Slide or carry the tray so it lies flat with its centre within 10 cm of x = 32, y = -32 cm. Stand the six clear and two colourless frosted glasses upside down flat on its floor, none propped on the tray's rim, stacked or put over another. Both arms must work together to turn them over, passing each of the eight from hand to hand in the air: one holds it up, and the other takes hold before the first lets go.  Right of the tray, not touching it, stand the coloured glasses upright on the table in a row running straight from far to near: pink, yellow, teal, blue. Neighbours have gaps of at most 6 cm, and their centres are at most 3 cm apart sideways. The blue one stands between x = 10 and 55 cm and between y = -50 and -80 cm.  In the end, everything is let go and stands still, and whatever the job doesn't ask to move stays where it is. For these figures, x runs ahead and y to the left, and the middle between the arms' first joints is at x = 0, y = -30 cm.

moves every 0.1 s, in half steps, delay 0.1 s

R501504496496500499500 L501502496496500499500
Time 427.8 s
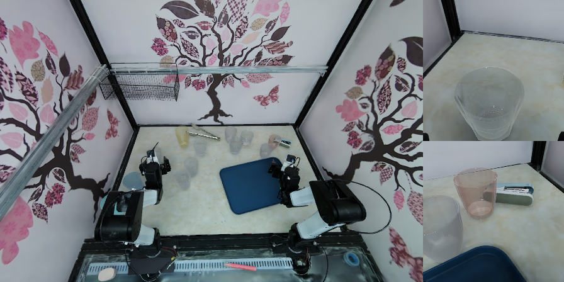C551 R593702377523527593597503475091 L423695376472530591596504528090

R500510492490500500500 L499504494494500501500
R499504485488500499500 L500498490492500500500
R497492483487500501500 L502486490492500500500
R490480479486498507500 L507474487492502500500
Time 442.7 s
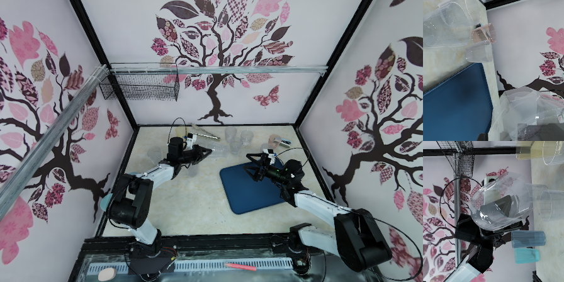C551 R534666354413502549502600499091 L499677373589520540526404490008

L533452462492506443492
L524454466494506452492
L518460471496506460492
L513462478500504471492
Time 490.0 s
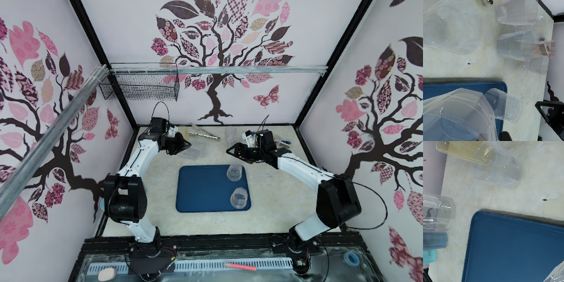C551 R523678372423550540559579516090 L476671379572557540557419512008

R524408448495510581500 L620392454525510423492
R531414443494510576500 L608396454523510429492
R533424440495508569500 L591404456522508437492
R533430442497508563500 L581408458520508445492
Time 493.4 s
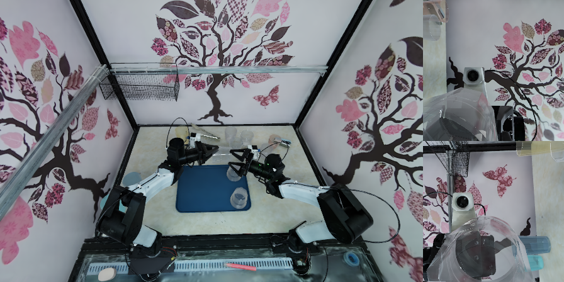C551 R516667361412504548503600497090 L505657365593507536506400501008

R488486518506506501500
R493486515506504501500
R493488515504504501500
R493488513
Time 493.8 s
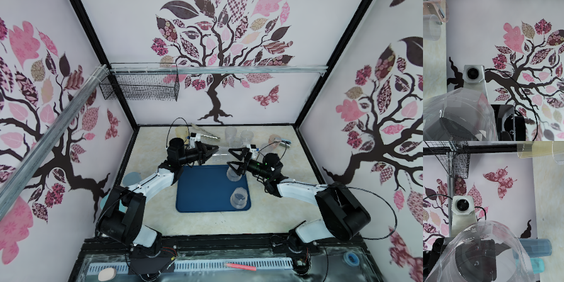C551 R516667362413504548503600497090 L505657365593507536507400502008

R493488513
R496492511
R496498507
R499502504
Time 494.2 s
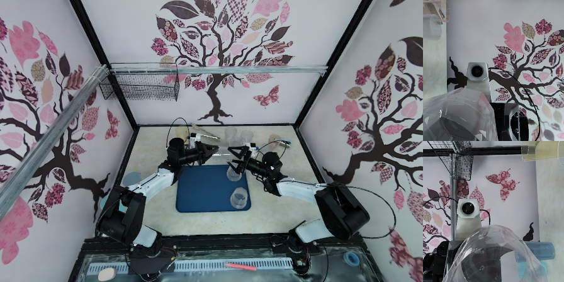C551 R515666364413503550502600498090 L505657365593507536507400502008

hold
hold
hold
R498498500500500500460
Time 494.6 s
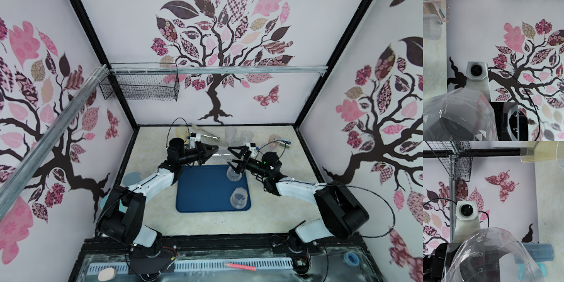C551 R515666364413503550502600499090 L505657365593507536507400502008

R498498500500500500460
R498500500500500500460
R498500500500500500460
R498500500500500500460
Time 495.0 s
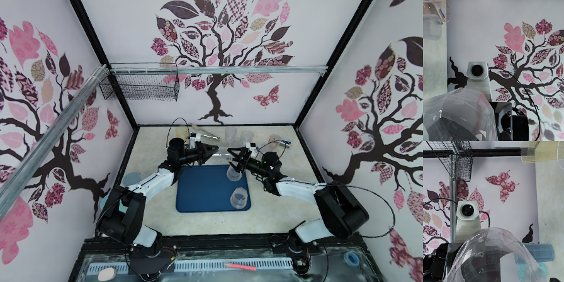C551 R515666364413503550502600499069 L505657365593507536507400502008

R498500500500500500460
L500500500500500500522
L500500500500500500522
L500500500500500500518
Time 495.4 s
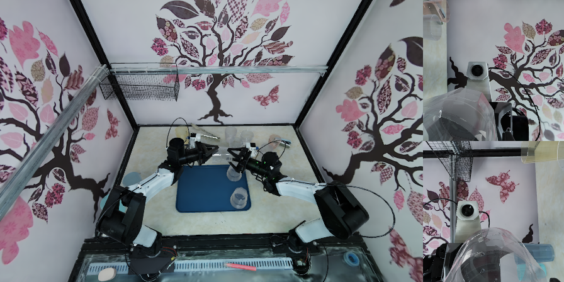C551 R515666364413503550503600499069 L505657365593507536507400502020

hold
R513502499500496498490 L487506493500504502500
R522508494501494496490 L476512489497508503500
R530514492503492488490 L457518491496506509500
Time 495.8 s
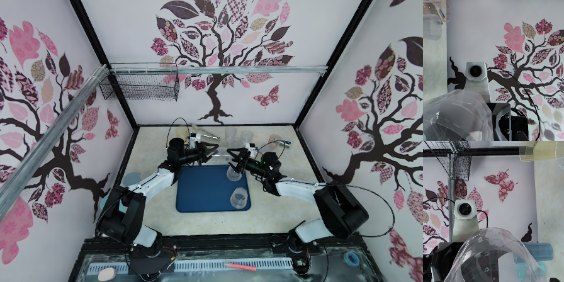C551 R515666364413504550503600498069 L504657365593507535507400502029

R538520494504492482490 L440524493495504513500
R523524489508490473490 L440524493495504522500
R501522484511486468490 L448526493496506526500
R476522480517478459490 L464522494498508536500
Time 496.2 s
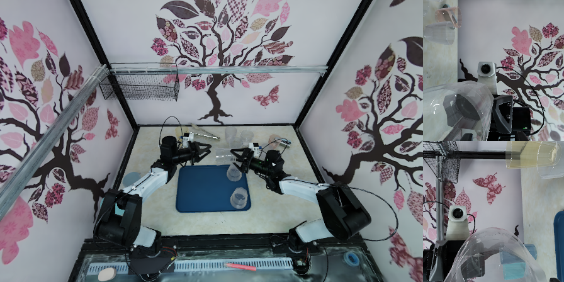C551 R520671365414513549515599500069 L494661366592515536515401503029

R459520481521474451490 L472514498501510541500
R444520476524468444490 L477510503505512552500
R438530474524468438490 L476516507503512560500
R446542474523470431490 L476528517503510570508
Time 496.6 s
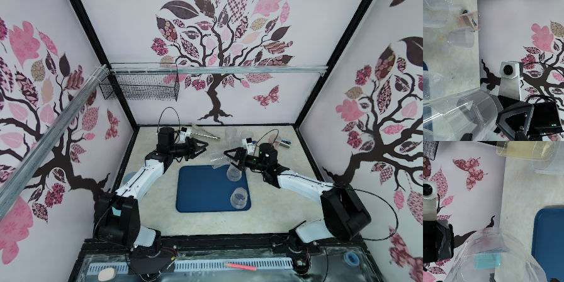C551 R510669364412527540536592517069 L492656369588531535535407494029

R459554471521472429490 L473540521500510578509
R475556462522472427490 L473546523501510582505
R487554454522472427490 L473548523504512587500
R497550446522474427490 L473556523506512587500
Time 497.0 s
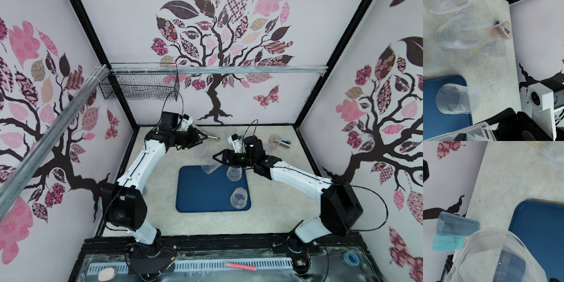C551 R502672360418546534556575534069 L489655377576554536561422486037

R506546442524474427490 L468560526505512589500
R515544440524474425490 L467568530506510587500
R521542439524476425490 L467572532508508588500
R524538436523476429490 L471578533509508584500
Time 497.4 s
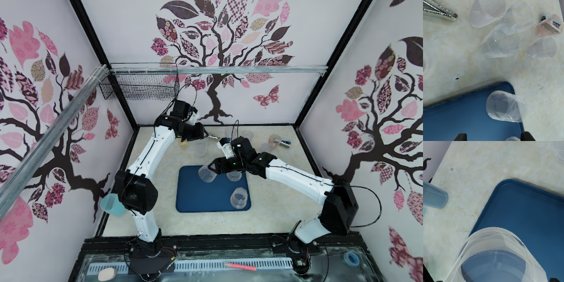C551 R499675350434568531571544556069 L488660385549578540587458475037

R527534432523478433490 L474576535509508580500
R528530436519480439490 L479576540510506570500
R527526442518482445490 L483574541509504561500
R525522452516486454490 L488576536504504548500
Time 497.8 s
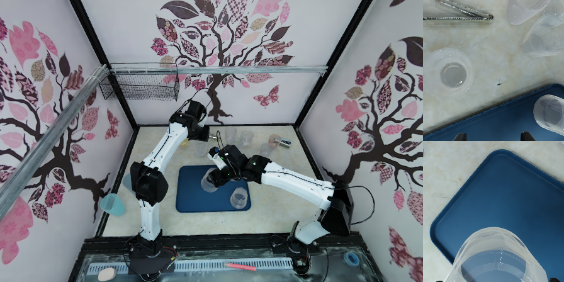C551 R498677339450580532570516570069 L488670391524587543594490468037

R523518460512488462490 L492574535502502537500
R519516469508492471490 L494566529501502525500
R515512479505496478490 L495558522498500518500
R515510489503500486490 L496540511497500512500
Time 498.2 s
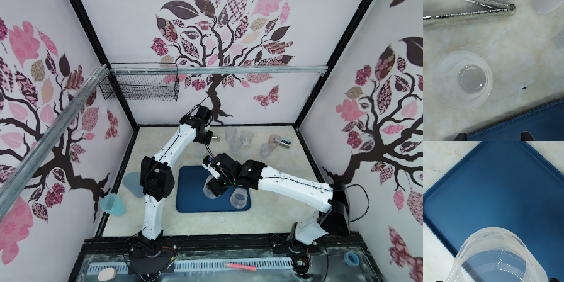C551 R499678333458584534566502575069 L488679395513589543594502467037

R515510495500502490490 L497532503496500509500
R515508499499502494490 L498528500494500507500
R513508499497502493490 L498526498495500505500
R511506498497502495490 L498526498495500505500
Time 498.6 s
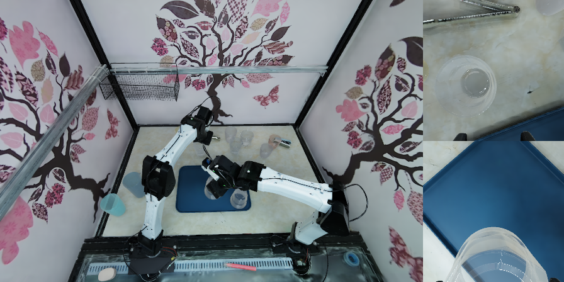C551 R499679332460585535565499576069 L488680397512589544594504467037

R511506498497502495490 L497526497495500505500
R509506498 L497524495495500505500
R506504499 L497518495495500505500
R504502501 L498508498
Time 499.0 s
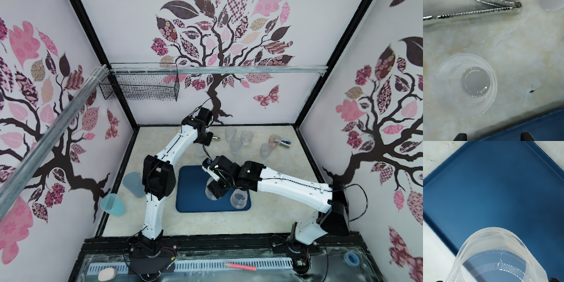C551 R500679332462586534565499576069 L487683397510590542594505466037

hold
L498496498
L498496498
L498496498
L498494498
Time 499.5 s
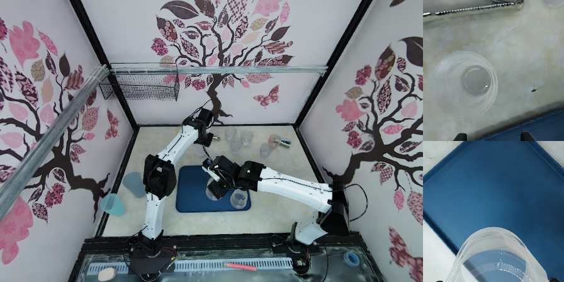C551 R501680332462586534565498576069 L487684396509590542594506466037

L500494498
L500494500
L502494502
L502494502
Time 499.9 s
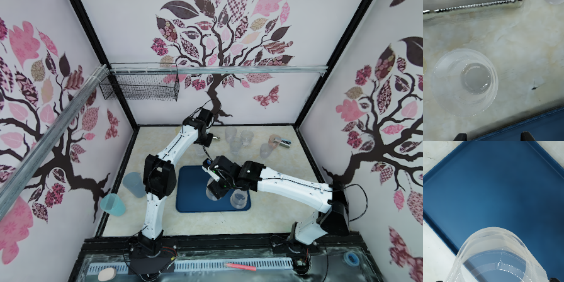C551 R501680332462586534565499576069 L487684396509591541594506466037

L502496502
L500498500
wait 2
R489506504503500505490 L504510511502500498500
R478514509505502507490 L508520522
R475536511504502509490 L514538540505500497500
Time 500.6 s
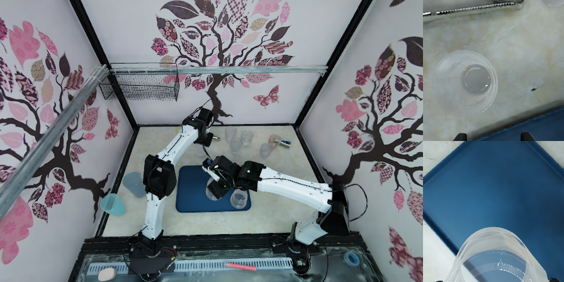C551 R499679332461585535566499576069 L487684397509590542594506466037

R477562511505502507490 L517556555507500497500
R491588504 L516572561507500497500
R496596501502500500490 L516578561507500495500
R498588500500500500490 L512574550507500495500
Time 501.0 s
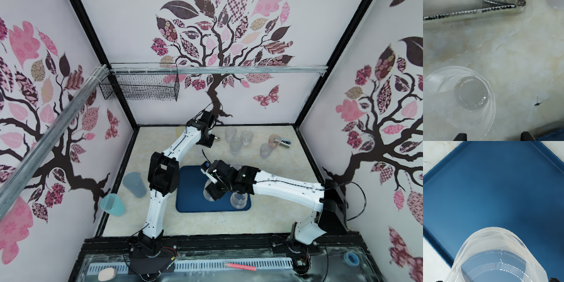C551 R499691333461585535566499575069 L490695403509590542594506466037

R498576500500498500490 L506570540505500497500
R500558500500498500490 L498562526500498498500
R503548497500498500490 L494560517498498500500
R503530497 L492546510
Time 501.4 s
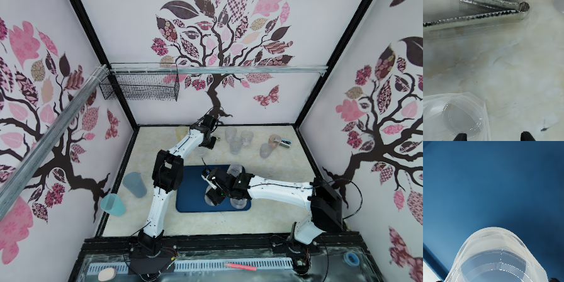C551 R499700333462586535566499575069 L492702406510590543594506466037

R503520497 L490532506
R503514497 L490522506
R505514497 L490520506
R505516495 L489520504
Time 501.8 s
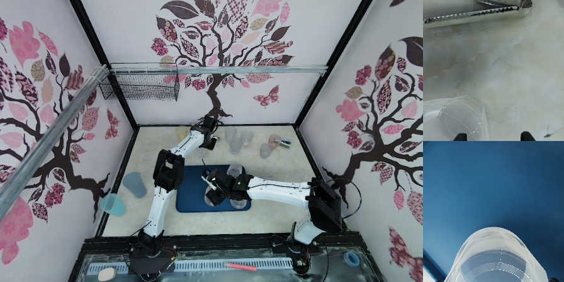C551 R498702333462585535566499575069 L492705407510590543594506466037

R507514495 L489518504
R503508497 L491516504
L495510503
L502508500
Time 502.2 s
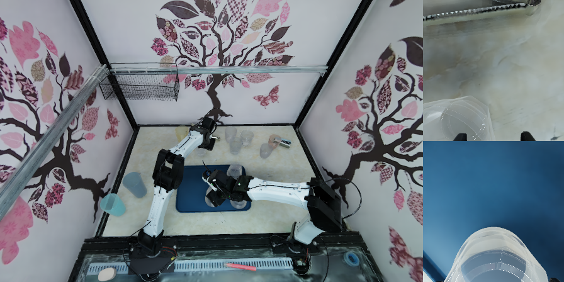C551 R499703333462586535566499575069 L490706408509590543594506467037

L502506498
L502502498
L502502498
hold
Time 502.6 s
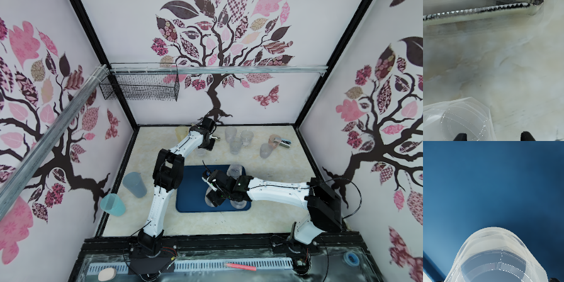C551 R499703333462586535566499575069 L490707408509590543594506467037

hold
R500506498 L502500498500500500462
R498512500 L502500500500500500462
R500514500500500500516 L502502500500500500484
R500512500500500500516 L502500500500500500492
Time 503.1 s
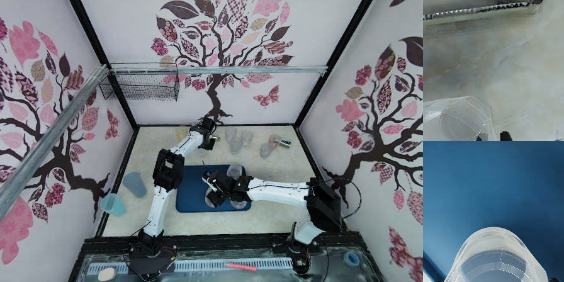C551 R499705332462586535566499575069 L490707408509590542594506467008

R500504500500502500515 L502500498500500500492
L502500500500500500492
R510494494497502493500 L498490489496500501492
R521486490494502489500 L492480480491500504492
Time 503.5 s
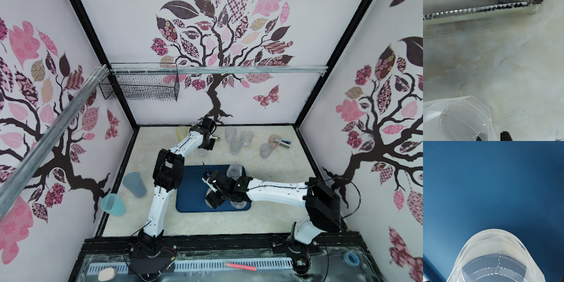C551 R499705332462586535566499575084 L490707408509590542594506467008

R515456489493502492500 L496456479489500502492
R504422493494502501500 L500432482490500498492
R494394499492504517500 L512402490497498485492
R496378501490506528500 L520386494501496476492
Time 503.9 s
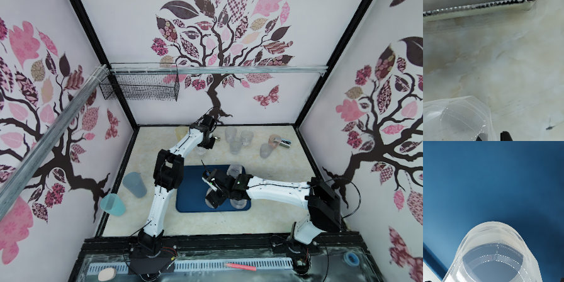C551 R499699332463587532565499576084 L491700406511591539594504466009

R508384502483512539500 L523390487502492464492
R517394508478516546500 L525394481502490453492
R528406510470520553500 L522402464498488442492
R533414509467522560500 L524388456500488433492
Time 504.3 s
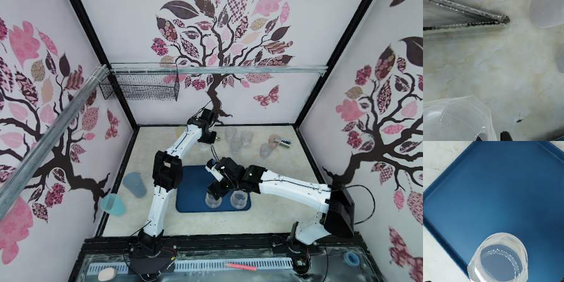C551 R501683335447580530569519570084 L495693404524590536594487470009

R538418512463522566507 L527372453504486423492
R538416514464522572507 L532366454507484418492
R535414520466522574500 L535366452506484413492
R535416520467522577500 L535368452507484411492
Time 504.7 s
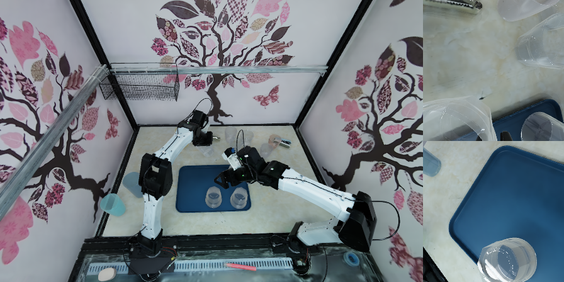C551 R509675339432568528569547555090 L496686395545582534589460479009

R535420520469520579500 L534368454507484409492
R537424520471520580500 L532364454507486409492
R540426521473520580500 L530358455510486408492
R542426523475520580500 L529354453512486408492
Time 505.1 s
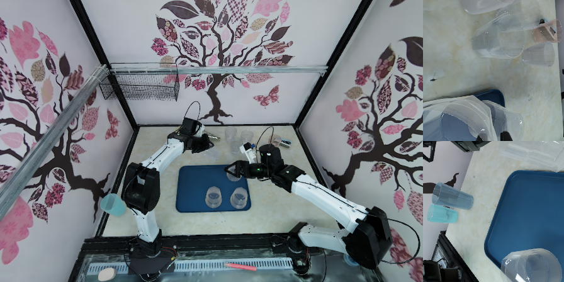C551 R518669345417546532555576534090 L499678385568563537570429493009

R544432522477518579500 L524360448511486412492
R546440522480518575500 L520364445510488414492
R543450517481516568500 L520374445511490422492
R542456513485516560500 L518382445511492429492
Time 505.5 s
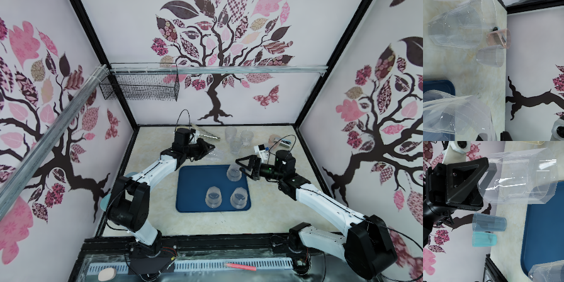C551 R528668351411520541527596510090 L501670375582535545537407505009

R533462509489512549500 L520392447513496439492
R528472510489510541500 L516402452515498450492
R519480508492506529500 L511412466517498461492
R515488507493506521500 L508422473517498471492
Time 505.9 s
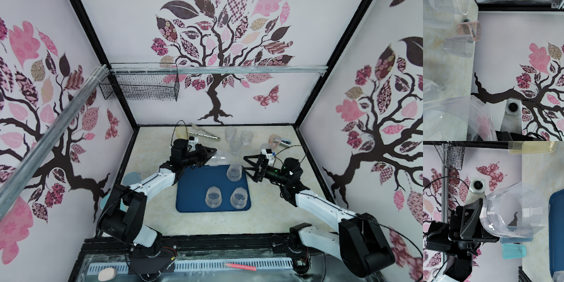C551 R533667353412507547508600500090 L504666368587519546516402509009

R508484502499502514500 L504428482517498479492
R504484501500500508500 L501432488518498483492
R502486500503500507500 L498436491517498487492
R502488500 L498442491517498489492
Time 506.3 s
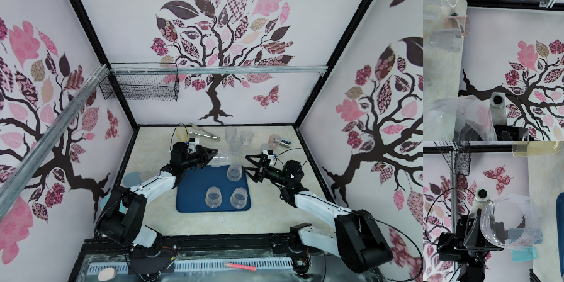C551 R534667353412504548503600498090 L504665367588514546511401509009

R502490500 L498444491517500489492
R502492500 L498444491518500492492
R502496500 L500450492516500491492
L499468494511500494492
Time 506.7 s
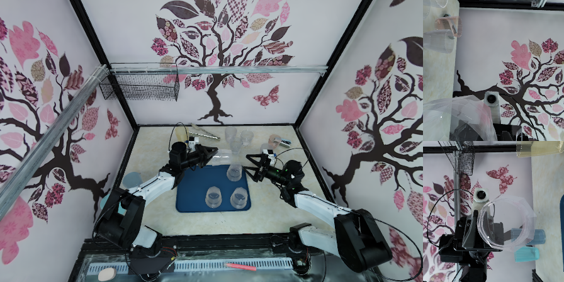C551 R534666353412502548502600499090 L504659366588509547508400504009

L500486498
hold
L500508502
L500508502
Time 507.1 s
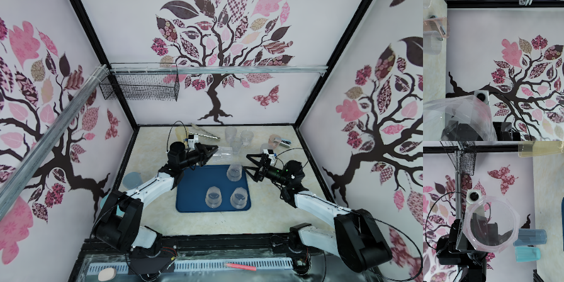C551 R534665353412501548501600499090 L504657365588506547506400501009

L500508502
L500506502
L500506502
L500506502
L500506502
L500506502
L500504502
L500504502
L502504500
L502504500
L500504502
L500504502
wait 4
R494496509500504500500
R488494520502508500500
R469494528502510500500
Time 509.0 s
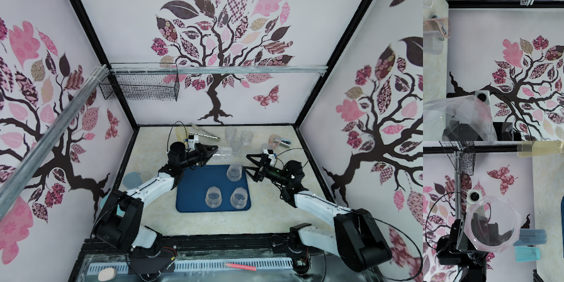C551 R534666354413502549502600498090 L504657366588506547506400501008

R453486537504510501500
R437476544508506502500
R432468551512506503500
R437468548512506503500
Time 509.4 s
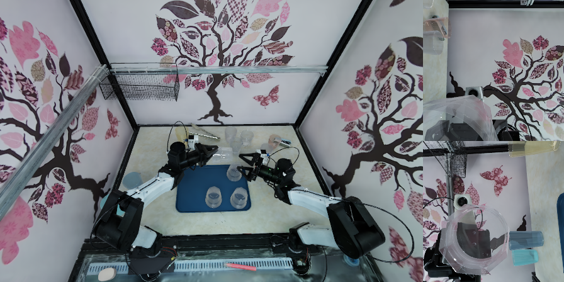C551 R526669357412506548503600495090 L504657366588506547506400501008

R442470541510506502500
R458468532511506504500
R466472525509504504500
R478476518509502504500 L503498497
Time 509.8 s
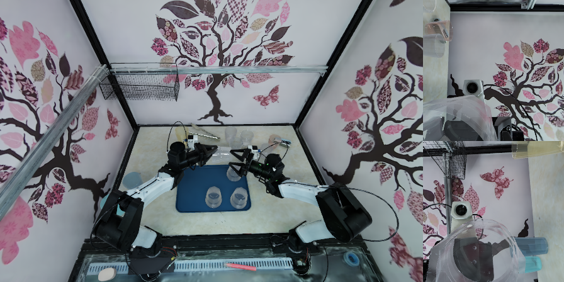C551 R517669362413505548504600495090 L504658366587507548507400502008

R489474514507504504500 L503498497
R494474511508504502500 L503496497
R494474509508502502500 L503496497
R492474509508502502500 L503496497
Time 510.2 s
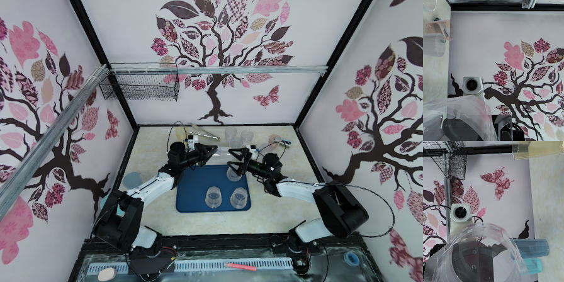C551 R516669363413505548503600496090 L504658366588507548507400502008

R492476507508502502500 L502496498
R495482505506502501500
R497490503
R500494502
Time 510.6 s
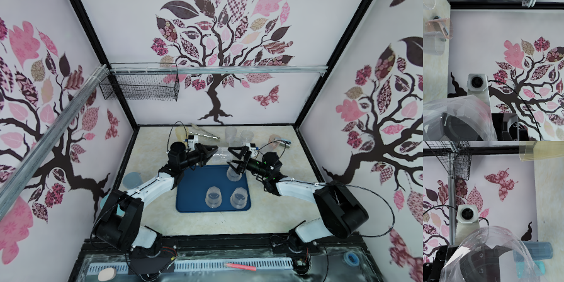C551 R515666364413503549503600498090 L504658366588507547507400502008

R500496502
hold
hold
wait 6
R498498500500500500460
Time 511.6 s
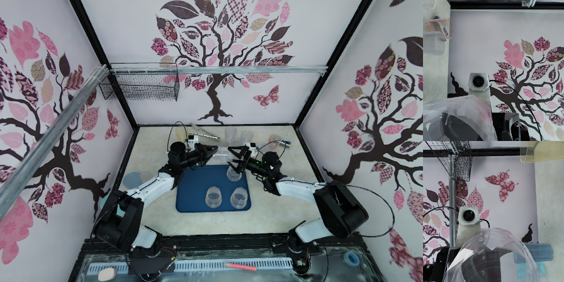C551 R515666364413503550503600499090 L504658366588507547507400502008

R498498500500500500460
R498500500500500500460
R498498500500500502460
R498498500500500502460
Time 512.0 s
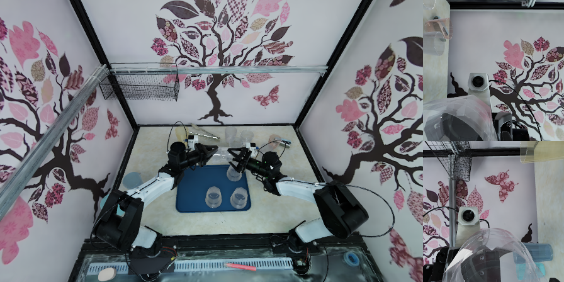C551 R515666364413503550503600499068 L504658366588507547506400502008

R498498500500500502460
L498498500500500500522
L498498500500500500522
L498498500500500500517
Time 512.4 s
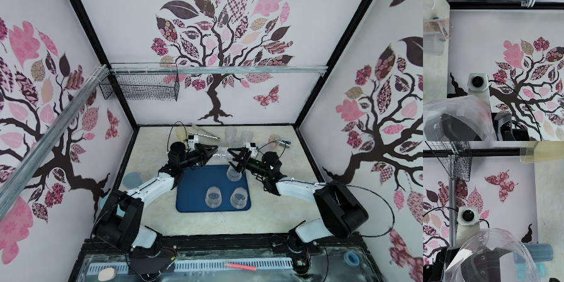C551 R515666364413503549503600499068 L504657366588506547506400501028

R503498503
R515506499500496498490 L494502499
R524514493499494494490 L491504496498502502500
R536524493501492484490 L485502495
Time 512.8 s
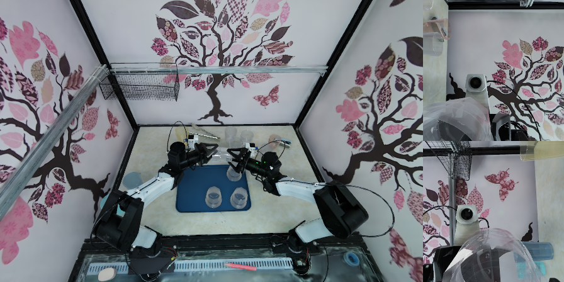C551 R515666364413503549503600498068 L504657366588506547506400501029

R546532494503492476490 L477502493
R534536487506488464490 L465504492
R516542483509484457490 L459506489498502502500
R496548483510480445490 L452510486
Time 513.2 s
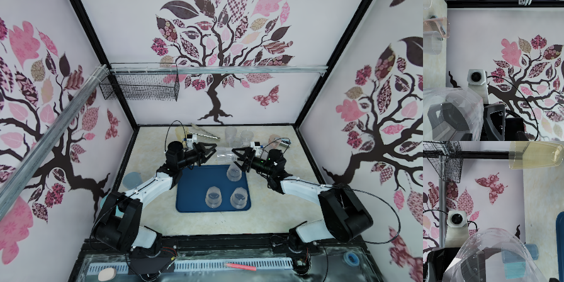C551 R521670365414513548515599500068 L501655366588504547505400500029

R487542485515476438490 L449522479
R481532486521474431490 L445532470494502501540
R479530485524472427490 L444534464494500501540
R479538485523472423490 L447536454494500499535
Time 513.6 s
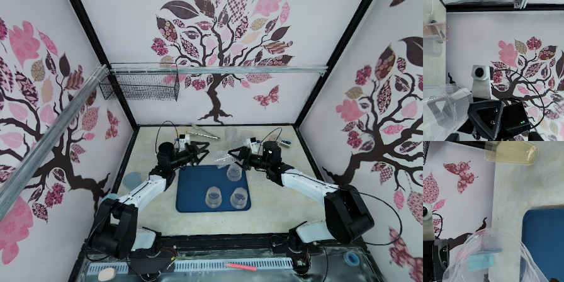C551 R518671366415531543539592511068 L493656364588504547505400499058

R484550490520472418490 L449532450497500497514
R486562491516474416490 L453534445497500497507
R490564490517474414490 L453536441495500497500
R492558488517474414490 L459534442495500497500
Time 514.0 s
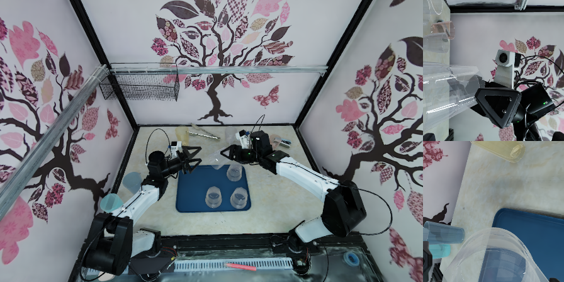C551 R512672367425553539565570529068 L485659357587503549504400499082

R496552491518474414490 L462534447493500496500
R495546495518474416490 L467534454493500496500
R495542495517476420490 L470536459492498498500
R495540495516478426490 L475534464492498498500
